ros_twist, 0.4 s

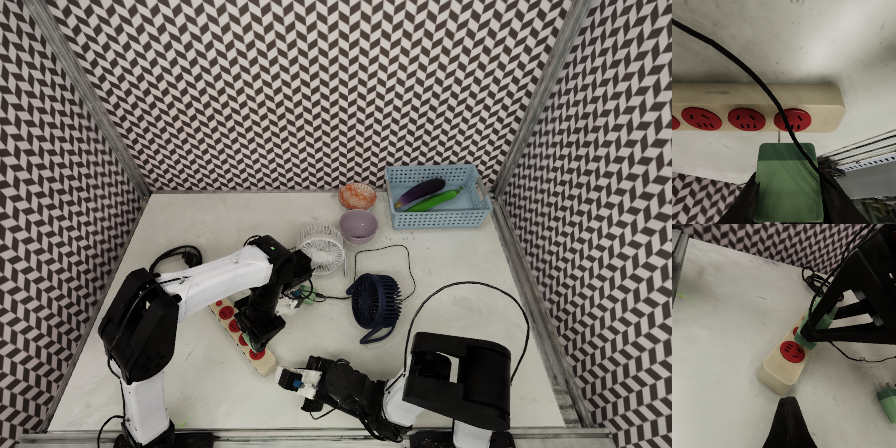R 141 56 72, 43 84 -32, 88 -31 36, 0. L 204 136 93, -25 31 -92, -74 -67 -2, 40. Camera -115 -55 875, 64 1 -77, 0 -100 -1

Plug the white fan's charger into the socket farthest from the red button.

right_twist: {linear: {x: 0.000, y: 0.000, z: -0.002}, angular: {x: 0.00, y: 0.00, z: 0.00}}
right_gripper: {position: 0.000}
left_twist: {linear: {x: -0.002, y: 0.001, z: -0.002}, angular: {x: 0.01, y: 0.01, z: 0.00}}
left_gripper: {position: 0.000}
